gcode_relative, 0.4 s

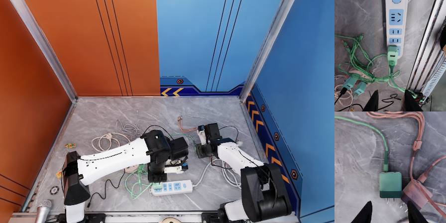R 310 -241 62, 41 12 -90, 26 -96 -1, 51. L 142 -16 175, 4 8 -100, -99 -10 -4, 37. Camera -124 -61 875, 65 0 -76, 0 -100 0

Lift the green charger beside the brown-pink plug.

T1 G91 G1 X0.6 Y0.1 Z0.8 A0.2 B-0.3 C-0.2 S50.2
T2 G91 G1 X0.3 Y1.4 Z-0.4 A0.2 B0.1 C-0.1 S38.1
